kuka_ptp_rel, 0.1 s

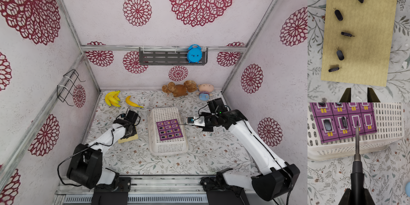R joints 16 74 71 -62 -13 -71, 275 -183 210, 37 33 -87, 93 -4 38, 15. L joints -21 81 52 -45 -14 -40, 282 244 83, 34 14 -93, 35 -94 -1, 22. Camera -126 81 886, 64 -1 -77, -1 -100 1

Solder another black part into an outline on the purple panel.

R: GRIP(0.0)
L: PTP_REL {A1 0.64, A2 1.79, A3 -0.49, A4 1.29, A5 -0.79, A6 -2.94}
L: GRIP(21.8)
